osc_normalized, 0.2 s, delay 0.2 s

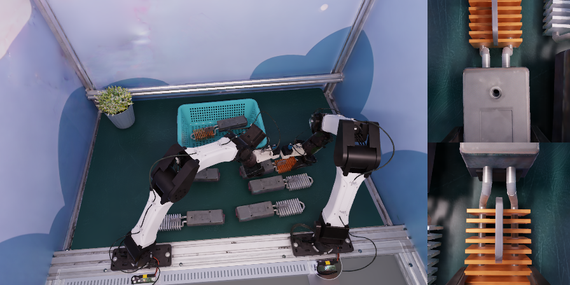R 316 -276 23, -10 52 -85, 98 19 1, 53. L 291 -133 43, 7 -45 -89, -99 -17 1, 59. Camera -193 48 936, 57 -1 -82, -7 -100 -3

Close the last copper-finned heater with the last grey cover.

[-0.016, 0.013, 0.068, 0.019, 0.022, 0.005, -0.64, -0.036, 0.108, 0.139, 0.042, 0.017, 0.086, -0.31]
